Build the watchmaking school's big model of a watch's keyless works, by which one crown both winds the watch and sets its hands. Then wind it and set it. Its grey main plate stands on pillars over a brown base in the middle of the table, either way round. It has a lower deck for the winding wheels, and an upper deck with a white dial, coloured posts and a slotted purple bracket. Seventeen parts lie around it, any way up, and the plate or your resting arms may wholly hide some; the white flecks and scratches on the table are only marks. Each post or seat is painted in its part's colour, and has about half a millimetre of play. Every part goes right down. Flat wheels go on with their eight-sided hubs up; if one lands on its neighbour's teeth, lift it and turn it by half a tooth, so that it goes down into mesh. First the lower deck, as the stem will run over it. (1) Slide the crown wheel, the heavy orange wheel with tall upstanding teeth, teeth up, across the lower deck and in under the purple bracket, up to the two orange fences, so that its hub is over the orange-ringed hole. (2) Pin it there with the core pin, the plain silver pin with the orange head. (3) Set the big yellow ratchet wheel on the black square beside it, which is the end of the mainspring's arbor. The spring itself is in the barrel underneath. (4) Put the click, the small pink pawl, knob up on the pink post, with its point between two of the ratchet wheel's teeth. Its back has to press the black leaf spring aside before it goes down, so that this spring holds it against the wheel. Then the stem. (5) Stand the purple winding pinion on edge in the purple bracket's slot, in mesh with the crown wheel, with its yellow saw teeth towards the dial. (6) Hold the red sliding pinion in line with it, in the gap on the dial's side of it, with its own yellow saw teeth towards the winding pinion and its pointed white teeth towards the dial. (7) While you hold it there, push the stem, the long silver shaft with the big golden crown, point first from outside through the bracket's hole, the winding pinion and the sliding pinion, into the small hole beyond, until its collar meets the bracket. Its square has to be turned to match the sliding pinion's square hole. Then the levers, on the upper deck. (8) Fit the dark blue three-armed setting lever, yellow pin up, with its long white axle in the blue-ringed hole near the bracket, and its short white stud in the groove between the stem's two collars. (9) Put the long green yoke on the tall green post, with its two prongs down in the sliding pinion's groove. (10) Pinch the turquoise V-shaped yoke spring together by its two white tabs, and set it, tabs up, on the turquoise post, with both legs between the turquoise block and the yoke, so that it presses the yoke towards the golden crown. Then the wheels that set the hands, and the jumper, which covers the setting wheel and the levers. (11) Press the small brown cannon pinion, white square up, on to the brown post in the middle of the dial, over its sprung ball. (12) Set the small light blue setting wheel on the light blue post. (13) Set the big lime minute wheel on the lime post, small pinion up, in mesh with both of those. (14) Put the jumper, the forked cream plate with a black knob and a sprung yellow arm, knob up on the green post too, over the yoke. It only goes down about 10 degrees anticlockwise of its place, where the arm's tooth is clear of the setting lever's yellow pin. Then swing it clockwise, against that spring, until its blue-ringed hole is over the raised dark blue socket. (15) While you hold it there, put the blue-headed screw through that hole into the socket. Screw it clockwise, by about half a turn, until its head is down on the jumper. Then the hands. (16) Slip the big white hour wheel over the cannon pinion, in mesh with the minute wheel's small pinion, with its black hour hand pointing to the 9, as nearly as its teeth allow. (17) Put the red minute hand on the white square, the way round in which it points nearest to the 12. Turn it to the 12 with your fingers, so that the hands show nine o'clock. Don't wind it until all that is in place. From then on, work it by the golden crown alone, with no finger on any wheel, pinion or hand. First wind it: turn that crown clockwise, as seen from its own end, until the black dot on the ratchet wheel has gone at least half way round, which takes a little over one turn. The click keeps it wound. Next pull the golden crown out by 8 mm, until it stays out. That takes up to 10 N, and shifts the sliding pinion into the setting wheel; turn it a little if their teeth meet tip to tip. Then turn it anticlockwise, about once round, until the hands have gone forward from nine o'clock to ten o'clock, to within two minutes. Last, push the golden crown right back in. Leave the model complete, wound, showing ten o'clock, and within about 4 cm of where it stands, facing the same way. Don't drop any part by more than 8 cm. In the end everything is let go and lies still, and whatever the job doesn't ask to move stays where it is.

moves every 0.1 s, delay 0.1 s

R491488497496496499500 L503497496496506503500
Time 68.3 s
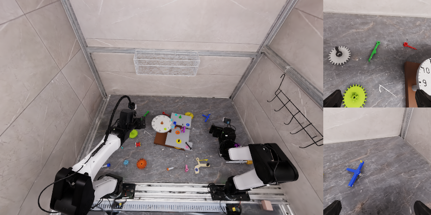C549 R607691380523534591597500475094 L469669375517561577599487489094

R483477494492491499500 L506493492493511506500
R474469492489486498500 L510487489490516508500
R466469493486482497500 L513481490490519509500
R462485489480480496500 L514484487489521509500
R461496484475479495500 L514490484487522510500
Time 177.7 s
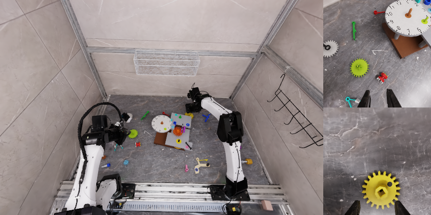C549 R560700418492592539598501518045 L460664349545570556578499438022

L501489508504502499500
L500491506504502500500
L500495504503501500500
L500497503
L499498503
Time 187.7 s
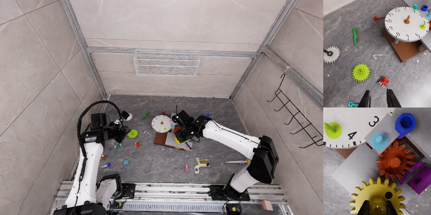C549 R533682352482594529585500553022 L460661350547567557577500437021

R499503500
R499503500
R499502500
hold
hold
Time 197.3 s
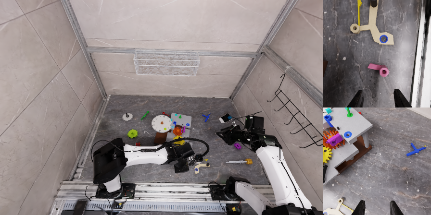C549 R587665352460571558582499557032 L539697313542590505507502400040

R497488496503495504500 L513504493500505499500
R497487497504495504500 L513504493500504499500
R495487497504495504500 L510502494500504499500
R493487497503495504500 L508501494501504498500
R492488497503495504500 L507499495501503498500
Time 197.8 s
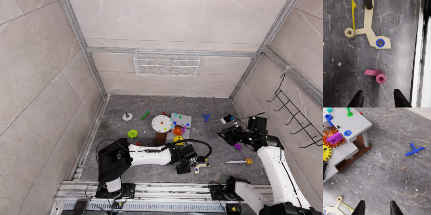C549 R588665351459570558581499558032 L542698312542591504505502400040

R492488498503496504500 L506499495501503498500
R492488498503496504500 L506499495500503498500
R493488498503496504500 L506499495500503498500
R494489499502497503500 L505500496
R496490499502498502500 L503500497
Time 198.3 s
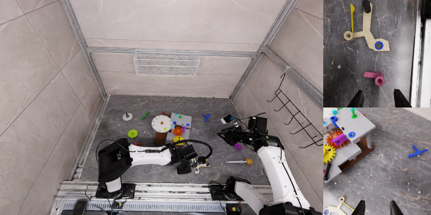C549 R587664351456569558580501560032 L543698312543590504504502400040

R497493500 L502501498
R498497499
hold
hold
hold
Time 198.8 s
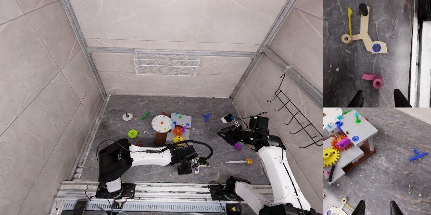C549 R586662351454567558579501561032 L543698311544590503503502400040

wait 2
L500510502500499504500
L501517503499499506500
L501520504499499506500
L499517504499499506500
L499512504500499504500
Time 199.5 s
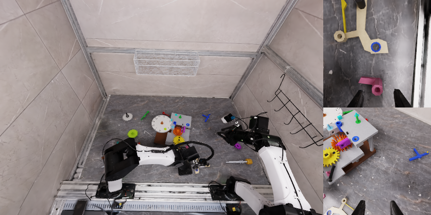C549 R586662351454567558579501561032 L544705311538592501502500400040

L499507504500499503500
L498507503500499503500
L499507504500499503500
L499508504500499503500
L499507503500499503500
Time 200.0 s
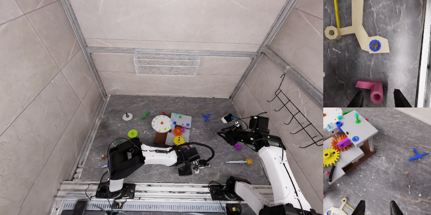C549 R586662351454567558579501561032 L544708311535594500502499400040

L498506503500499503500
L499505503
L498503503
L498502503
L498500503
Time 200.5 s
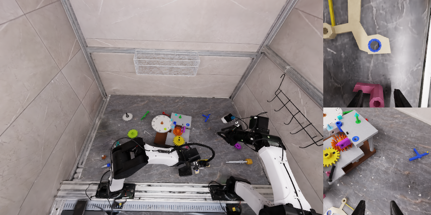C549 R586662351454567558579501561032 L544710311534594500502499400040

L498500503
L498500503
L498500503
L498500503
L498500503
L498500502
L498501502
L498501501
L498501500
L498501500
L498501500
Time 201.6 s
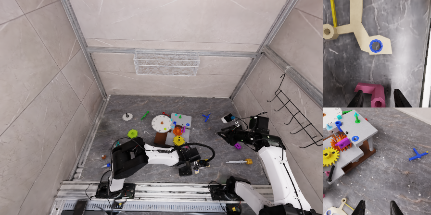C549 R586662351455567558579501561032 L544710312534594501503500400040

hold
hold
hold
hold
L500500500500500501467
L500500500500500501467
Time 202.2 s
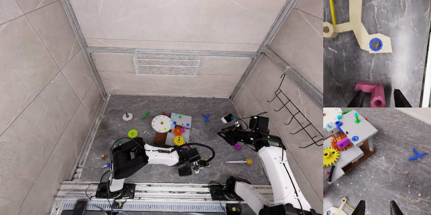C549 R586662351455567558579501561032 L544710312533594501503500400023

L500500500500500500484
L500500500500500500492
L500500500500500500492
L500500500500500500492
L499480503500496500490
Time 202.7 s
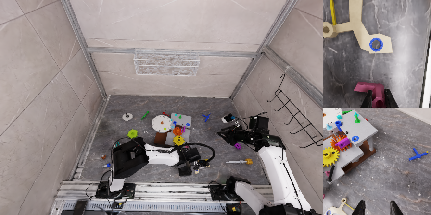C549 R586662351455567558579501561032 L544710312533595501503500400016

L499459505500492500490
L500442511500484499490
L499430515501478497490
L496429519500474498490
L491434522499473500490
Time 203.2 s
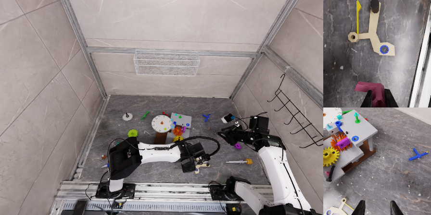C549 R586662351455567558579501561032 L547689316534594507520500402016

L488442528499471501490
L485447533499471502490
L485461538498472503490
L487475541498474503490
L487492534497479505490
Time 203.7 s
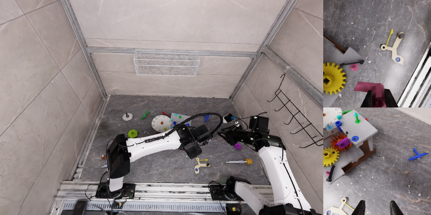C549 R586662351455567558579501561032 L548669329534592518548499412016

L488512526497481505490
L491520519498484504490
L494522516499485502490
L496522516500487501490
L498518513500489500490
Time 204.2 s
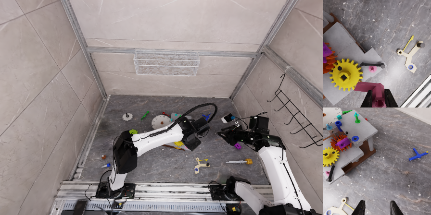C549 R586662351455567558579501561032 L545675337525595520564500423016

L500516511501492499490
L500515508501494499490
L500515507501495499490
L500514507501496499490
L500514507501496499490
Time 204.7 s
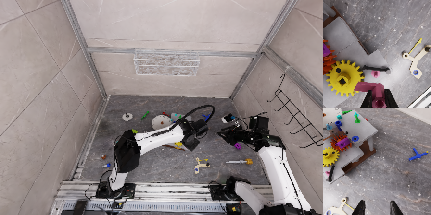C549 R586662351455567558579501561032 L545679339525595521567499426016

L500515507501496499490
L499515506501496500490
L499511506501496500490
L499508506501497500490
L499506505501497499490
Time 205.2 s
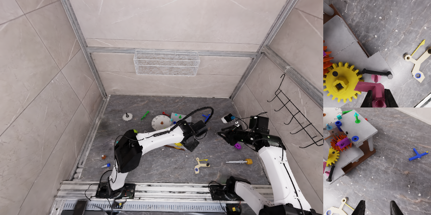C549 R586662351455567558579501561032 L546682339524594522568499426016

L499506505501497500490
L498506504501497500490
L498505504
L498505504
L499503503
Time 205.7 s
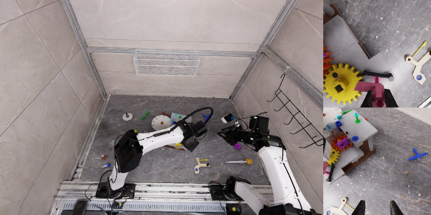C549 R586662351455567558579501561032 L545683340524594523569500428016

L500501502
hold
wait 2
L500501498
L500502497499499500490
L501503497
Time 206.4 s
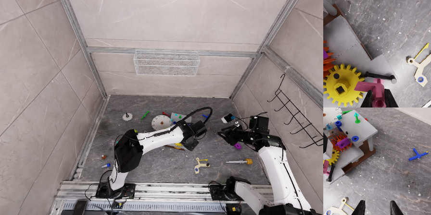C549 R586662351455567558579501561032 L545683340524594523570500429016

L501504498499500501490
L502505498
L502505498
L502504498499501501490
L502504498
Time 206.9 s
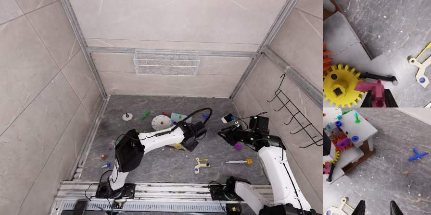C549 R586662351455567558579501561032 L545685340523595523571500429016

L502504498
L501504498499501501490
L501504497
L501503497
L501503498
L501501497
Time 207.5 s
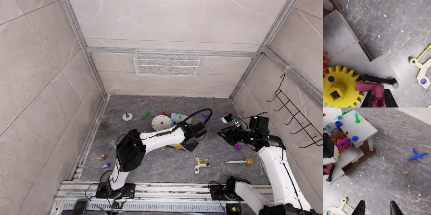C549 R586662351455567558579501561032 L545687340522595522571500429016

L501500498
L501500498
L501500498
L500500498
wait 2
L500499499499505500490
L499499500499511499490
L500499499499516499490
L499499500499518498490
L499498499499519497490
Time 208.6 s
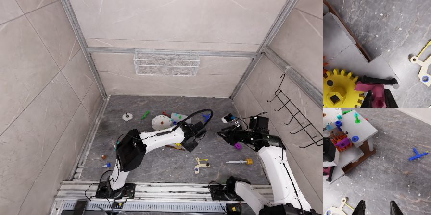C549 R586662351455567558579501561032 L545687340523595520563501422016

L499498499499520496490
L499498499499521496490
L500498499499521496490
L500498499499516497490
L500498499500511498490
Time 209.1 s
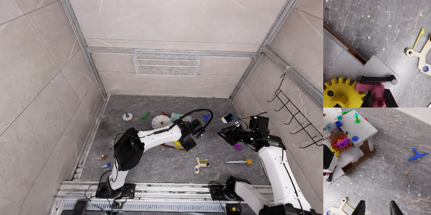C549 R586662351455567558579501561032 L545687340530595512544498410016

L500497499500506498490
L499497499500504498490
L500499499500503498490
L500502499
L500503499
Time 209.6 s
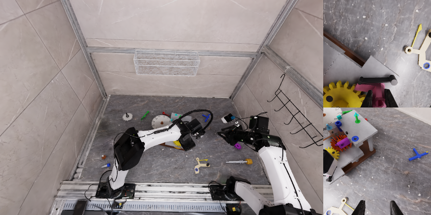C549 R586662351455567558579501561032 L545689340530595511540498408016

L500504500
L500502499
L500502499
L500502500
L500502499
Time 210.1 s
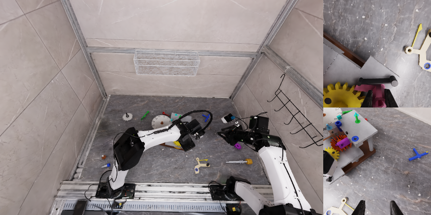C549 R586662351455567558579501561032 L545689340531594511540498408016

L500502499
L500502499
hold
L500502500
L500502500
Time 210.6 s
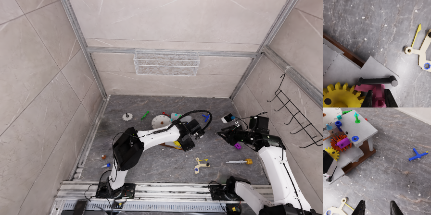C549 R586662351455567558579501561032 L545689340532594511539497408016

L500502500
L500502500
L500502500
L500502500
R512510502498507499500 L500502499499500500514
R524519503495514499500 L500502500499500500511
R534528504493520499539 L499498500499500501508
R538536502490523499539 L501489502
R539537502489524499520 L501473502
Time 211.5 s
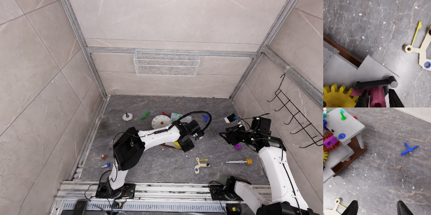C549 R596667352467571563589502545070 L544690339531595509539496408026

R539536503490525499500 L501459502
R536534503490523499500 L487459504503497497500
R533533502491521499500 L470468503504495496500
R530529501492519499500 L455475502505493496500
R528528500493518499500 L454471505507492493500
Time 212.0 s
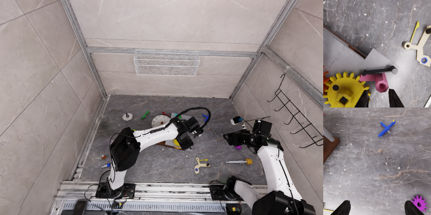C549 R608676353483576562597504523071 L537685340530595510542496409026

R527527500493517500500 L461467510510492490500
R527528500493517500500 L463468511511492490500
R520523499494513500500 L475474510509495492500
R520523498494513500500 L475475510509495492500
R521523498494514499500 L471476510510494492500
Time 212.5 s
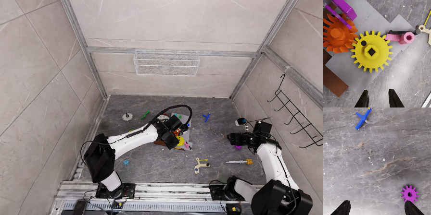C549 R617682354495580560600504504071 L520680342536591519551498414026

R525527498493517499500 L462475509510493492500
R519524497493513500500 L473474508509495493500
R520523497494514500500 L475473509509495492500
R522524497494515500500 L472477508509495492500
R525526497493517499500 L462479507508494492500
